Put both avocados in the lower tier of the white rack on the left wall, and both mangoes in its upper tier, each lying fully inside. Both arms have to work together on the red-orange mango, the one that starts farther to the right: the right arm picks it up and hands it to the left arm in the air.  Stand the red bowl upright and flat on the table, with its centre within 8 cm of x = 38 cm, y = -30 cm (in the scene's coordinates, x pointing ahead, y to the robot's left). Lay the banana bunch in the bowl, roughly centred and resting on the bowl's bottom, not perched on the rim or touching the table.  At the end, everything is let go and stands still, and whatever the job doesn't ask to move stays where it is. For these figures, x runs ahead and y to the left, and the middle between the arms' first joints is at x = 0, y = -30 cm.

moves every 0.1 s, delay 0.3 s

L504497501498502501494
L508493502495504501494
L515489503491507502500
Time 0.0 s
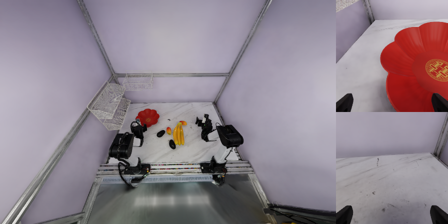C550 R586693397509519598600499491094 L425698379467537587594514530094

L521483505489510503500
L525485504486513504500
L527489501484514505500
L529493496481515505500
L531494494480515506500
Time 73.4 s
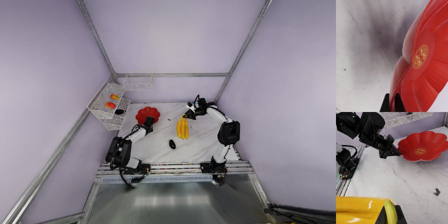C550 R530659374406535492501525597009 L453697376488576564486435575003

R500502501
R500502501
R500502501
R500502501
R500502501
R500502501
R500503501 L510502497500505500499
R500503500 L520502495499509500499
R500503500 L533503491499515500499
R500502500 L541503488499520500499
R500502500 L545504487499523500499
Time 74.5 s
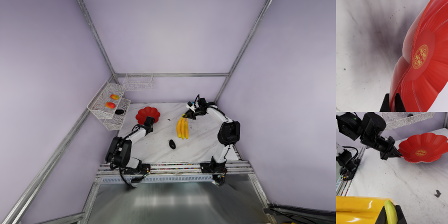C550 R530658374406533492500525597009 L454697376489576564487435575003

R500502500 L546504485499524500499
L546505485499525500499
L547506484499525499499
L547507483499525499499
L547509483499525499499
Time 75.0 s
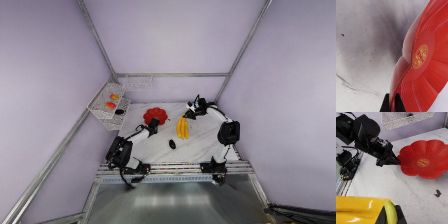C550 R530658374406533492500525597009 L469697372502577564505436577003

L533510487499519499499
L530512488498518500499
L528512489498517500499
L529513488498517500499
L524509490499514499499
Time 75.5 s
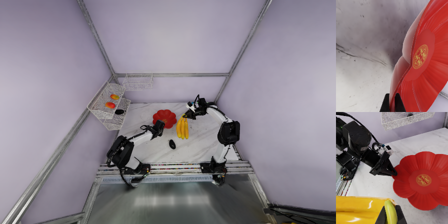C550 R530658374406533492500525597009 L485698367519578560525437573003

L521507493500512498499
L519506494500511498499
L519508494500511498499
L518508493499510498499
L516507493499509498499
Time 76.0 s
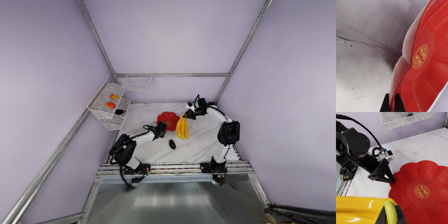C550 R530658374406533492500525597009 L491701365525579556534439571003

L515507493499509498499
L515507494500509498499
L515507494500509498499
L513505495500508498499
L510504495500506498499
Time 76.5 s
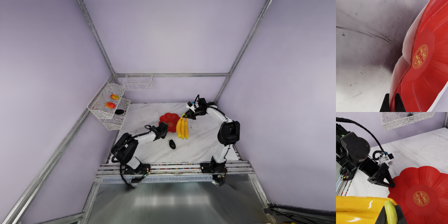C550 R530658374406534492500525597009 L495703363529580553539440569003

L508504496499505498499
L507503496499505498499
L507503496499505499499
L506503496500505499499
L505503497500504499499
L504503497
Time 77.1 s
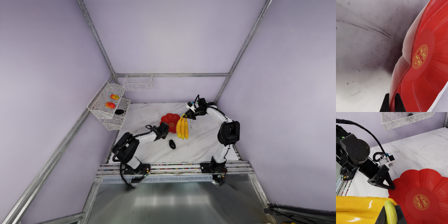C550 R530659374406534492500526597009 L497704363531580552541439568003

L502503497
L500504497
L498504498
L497504498
L497503498
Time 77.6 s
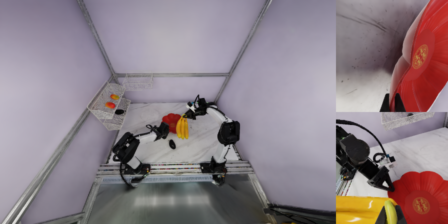C550 R530659374406534492500526597009 L499704362534579551543438566003

L498502499
hold
hold
hold
hold
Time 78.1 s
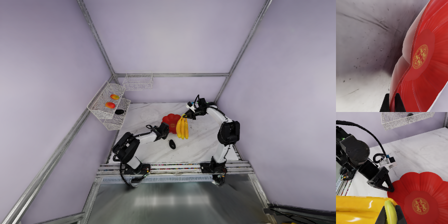C550 R530659374406534492500526597009 L499704362534579551543439566003

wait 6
L499501500500499500540
L499501499500499500540
L498501499499499500535
L498502498499499501510
L497502498499499501505
L497501498
R498504506 L495497493
R496507511501499500492 L492492488498500501500
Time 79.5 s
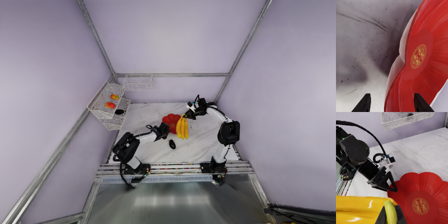C550 R530659374406534492500526597009 L499704362535578551543438566050

R493512519503497500492 L489485480498502502500
R490513526505496500492 L488477476498503502500
R488511528507496500492 L489474470498505503500
R488511526507495501492 L489474466496506505500
R486511524507495501492 L493476463494509508500
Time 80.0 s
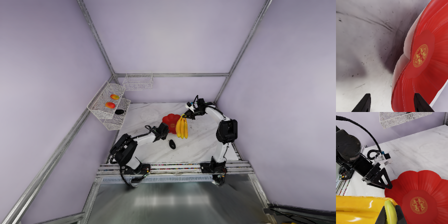C550 R530663378406534491500526596009 L497702359534579551543439567050

R485512523507495501492 L496475463493511511500
R484513521506495501492 L503474464493515514500
R483512521506495502492 L507474465493518516500
R481513521505495502492 L509481465492519518500
R480513519504495503492 L510488467491520520500
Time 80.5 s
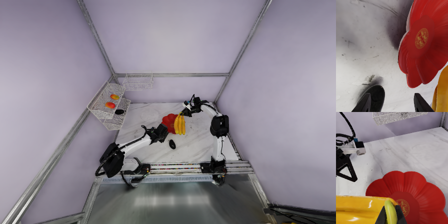C550 R526670390407534489496520598009 L495691347534583544552444565050

R478514516502496503492 L510496469490520521500
R478514514501496504492 L510500470490520522500
R479514512499496504492 L509502473491519521500
R481512511499496505492 L508504477492517519500
R485509508499497505492 L504505482494515517500
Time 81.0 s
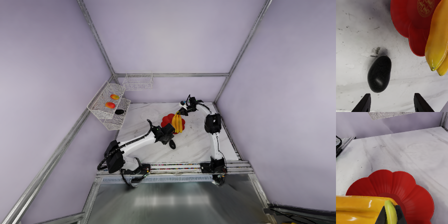C550 R520679399407534487492516598009 L503684336527592529575461554050

R488508503498497504492 L500506486495512514500
R490505501499498503492 L499506490496510512500
R491503501500498503492 L499505493497508510500
R492503500500498503492 L500505494497507509500
R492505500500498503492 L500504495497507508500
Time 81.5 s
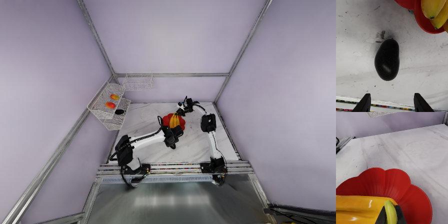C550 R515687403407532484489518598009 L508687329514598517589480541050

R492507500499497503492 L501504495497506507500
R492506500500497503492 L501503495498506507500
R492503499500497502492 L500502495498505506500
R494500497 L499499496498504505500
R494500497 L497497498499503504500
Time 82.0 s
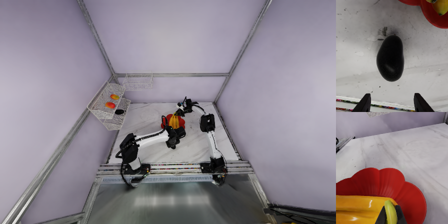C550 R514689404406530483488519598009 L510691327507599513593488536050

R494500497 L497496498499503503500
R494500497 L497497498499502503500
R494500497 L497497498499502503500
R495500497 L498498499499502503500
R497500497 L498499499
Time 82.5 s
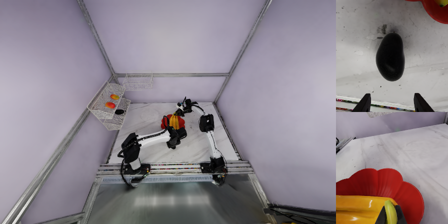C550 R514690404406530482487519597009 L510691327506599512594491533050

L498500499
hold
hold
hold
hold
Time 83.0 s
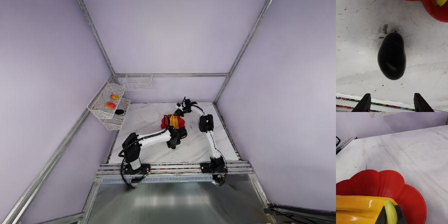C550 R512689403406529481485518597009 L510691326503599511595493532050

hold
R501501500500501500535 L501500501501500499539
R501501501500501500535 L501500500501500499539
R501501500499501500525 L501500500500500499520
R501494501
R501494501
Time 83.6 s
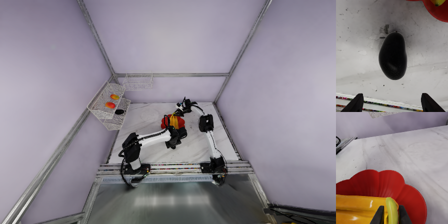C550 R512690403406529480485518597029 L509691326503599511595494532078

R501494500
R508492501
R515490502499502501500
R524487503498503501500 L500504501500499500500
R531485505497504501500 L501507502499498501500
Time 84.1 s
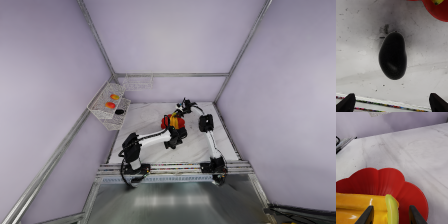C550 R512692403406529481486520597042 L510691326503599512595494531088

R539482506497505501500 L501511503499497502500
R541480506497506502500 L501516503499496503500
R542483505496506502500 L501520504498496504500
R541485505495506502500 L501523505498495504500
R540482506497507503500 L499524506499495504500
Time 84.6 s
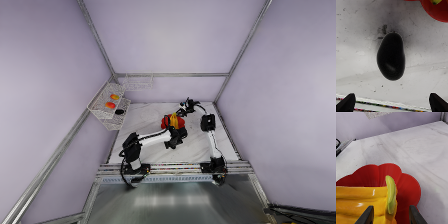C550 R522689405405529484491523597042 L510692327503599512595493531088

R540487507497507503500 L498525506499495504500
R540493507496508502500 L496526506499495504500
R539488508499508501500 L495527505499495505500
R526490506500505501500 L495521504499496504500
R523487506503504501500 L494519504499496504500
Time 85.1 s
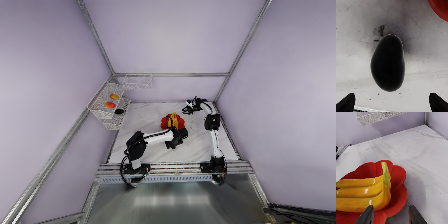C550 R538684410404527494501526597042 L512698328500599510594496534088

R520486507505504500500 L494518504499496503500
R520490507504504500500 L493519503499496504500
R515493504503503500500 L492517501499497504500
R516492505504504500500 L493515501499497504500
R515490506505503499500 L493514501499497504500
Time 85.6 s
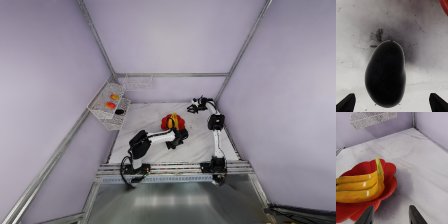C550 R549681414404527502509524597042 L512703330498600509593498536088

R513488505505503499500 L492514502499497504500
R512485506506503499500 L491514501499497504500
R511487505505503499500 L491513501499497504500
R511487504505503498500 L491513501499497504500
R511485503505503498500 L492514501499497504500
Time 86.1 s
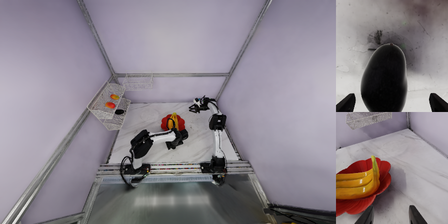C550 R554681416404527507513521597042 L512706330498600509593499536088

R511485503505503498500 L491513501499497504500
R509487502504502498500 L491512500499497504500
R507489501503501498500 L491510500499498504500
R505490500 L491509500499498504500
R503491500 L491509500499498504500
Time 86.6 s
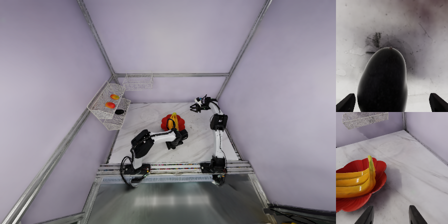C550 R557680418404527510516518597042 L512708331498600509593499537088

R503495499 L491509499499498504500
R503497499 L493508499499498504500
R503497499 L495505499499498502500
R503497500 L498502500
R503498500
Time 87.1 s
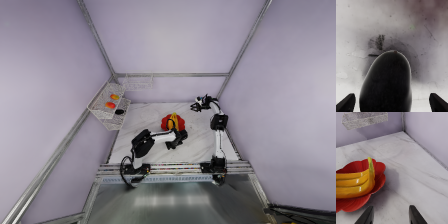C550 R558678418404527511516517597042 L511710331496600509593501537088

hold
hold
hold
hold
hold
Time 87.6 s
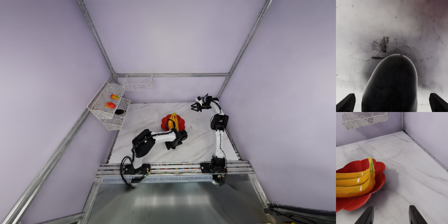C550 R559677418405528512517516597042 L510711331494600508592502539088

hold
L500499499500500500460
L500499499500500500460
L500499499500500500460
L500498499500501500460
L500498499500501500460
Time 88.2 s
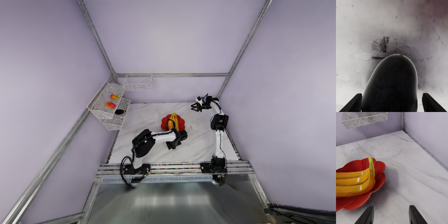C550 R559677418405528512517516597042 L510711331494600508592502539062

L500498500500500500460
L501498500500500500460
L501498500
L501491501500502500490
L500484501501503500490
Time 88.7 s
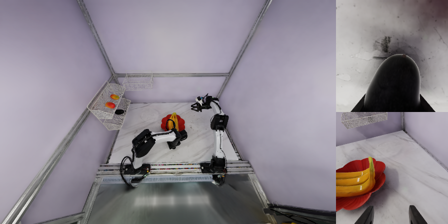C550 R559677418405528512517516597042 L510711331494599508592503539051

L497474503501506502490
L495465505501509502490
L487459508502512504490
L478456510502514506490
L469460512501516510490
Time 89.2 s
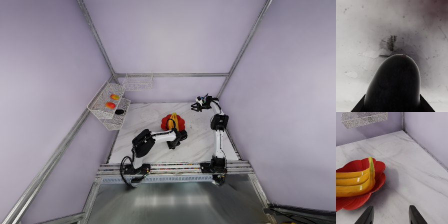C550 R559677418405528512517516597042 L509709330491599506593506537051

L464464514500517512490
L473475510500514509490
L483483506500510506490
L493487503501507502490
L499489503502504500490
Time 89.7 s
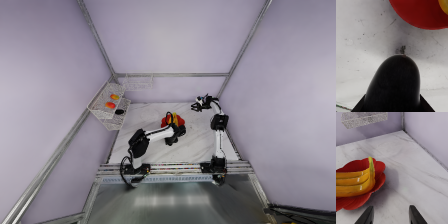C550 R559677418405528512517516597042 L501697334483598508596515523051

L501489504502503499490
L501489504503502498490
L501491504503502498490
L500494502
L501498502
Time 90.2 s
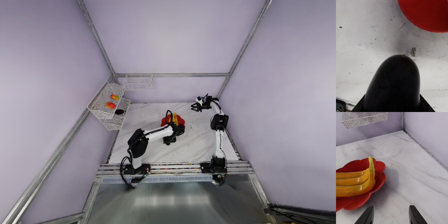C550 R559677418405528512517516597042 L498695334479597508597520517051

hold
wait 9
L491498504499503503490
L482494508498507506490
L470489513498512510490
L462485515497515512490
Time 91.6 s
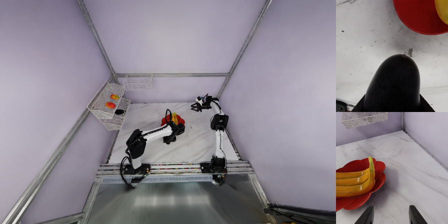C550 R559677418405528512517516597042 L498692335481598510597517516051

L457482514497518514490
L456479514497520514490
L455476514497521514490
L455474514497521514490
L455474514496521515490
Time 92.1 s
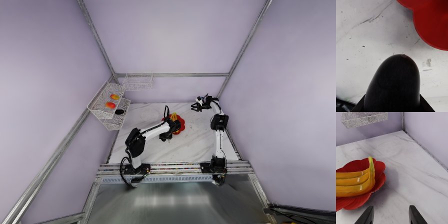C550 R559677418405528512517516597042 L487690341471595510596529503051

L456474515496521516490
L456475515496520517490
L456475515496520517490
L455474515495520518490
L456473516495519519490
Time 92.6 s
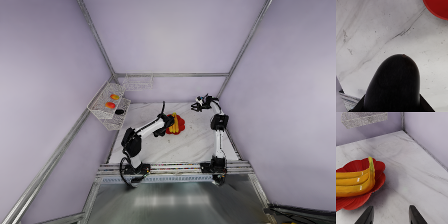C550 R559677418405528512517515597042 L472683348459590513588543481051

L457472516495519519490
L457471516495518520490
L457469515495517520490
L457467515496516520490
L458465514497515519490
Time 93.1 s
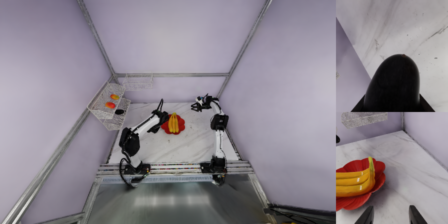C550 R559677418405528512517515597042 L456677355444581517572557460051

L459464513497514519490
L460463513498513519490
L461463514499512519490
L461464515499511520490
L461465516499509521490
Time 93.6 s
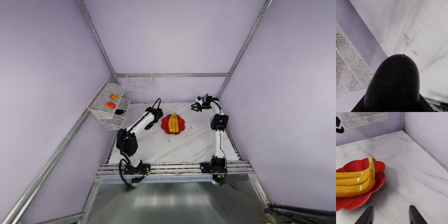C550 R559677418405528512517515597042 L441668360431569521551567445051

L460467517498508522490
L459469517497506523490
L458471516495504525490
L457474514493503526490
L458479511489501526490
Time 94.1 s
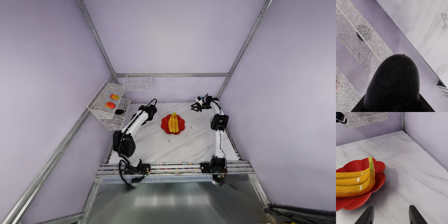C550 R559677418405528512517515597042 L426658365420554524529571436051

L458483509487499526490
L459485507484497523490
L460491506482495521490
L465497506481495516490
L469502506480496512490
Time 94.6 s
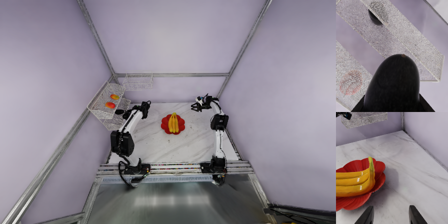C550 R559677418405528512517515597042 L409651370408534520509567426051

L474506505481497507490
L476507505483498504490
L478509505484499501490
L479509507485500498490
L480512508486501494490
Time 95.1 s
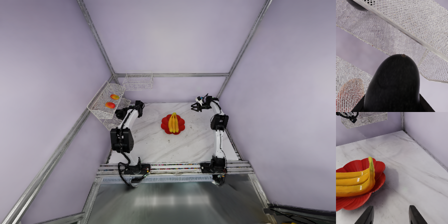C550 R559677418405528512517515597042 L396652371403524507505547412051

L481514511487502491490
L483519512488504486490
L486522513488506483490
L491519511491506485490
L495519510492506485490
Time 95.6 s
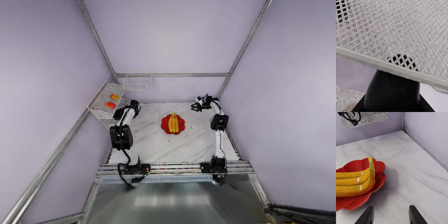C550 R559677418405528512517515597042 L387656372404528500508526404051

L498519509493506485490
L498519509494506484490
L499517507495505486490
L501515506496505487490
L502515506496505487490
